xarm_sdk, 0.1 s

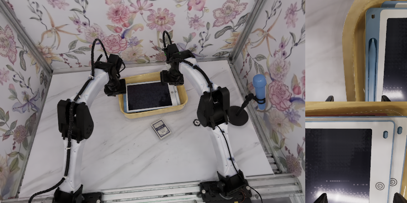R 508 -132 99, 24 15 -96, 3 -99 -15, 64. L 489 128 77, 20 -8 -98, 3 -100 9, 46. Camera -84 -14 847, 55 -3 -84, -8 -100 -2
right.set_servo_cartesian([508.1, -132.0, 99.4, -171.3, -14.1, -0.3])
right.set_gripper_position(575)
left.set_servo_cartesian([488.6, 127.9, 77.4, 174.9, -11.4, 2.8])
left.set_gripper_position(420)

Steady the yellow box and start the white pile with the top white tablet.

right.set_servo_cartesian([510.6, -140.9, 81.5, -172.4, -13.5, -0.6])
right.set_gripper_position(577)
left.set_servo_cartesian([495.8, 132.8, 81.8, 175.1, -13.9, 2.4])
left.set_gripper_position(419)
